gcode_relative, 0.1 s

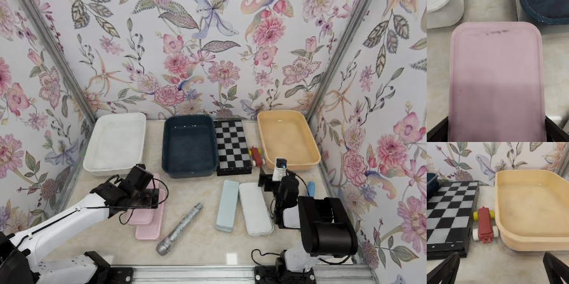R 372 -314 99, 96 -1 -28, 0 -100 1, 94. L 249 190 108, 48 0 -88, -2 -100 -1, 88. Camera -138 -58 888, 64 -1 -77, -1 -100 1

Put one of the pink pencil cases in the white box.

T2 G91 G1 X6.4 Y4.9 Z3.2 A0.1 B0.2 C-0.2 S47.0
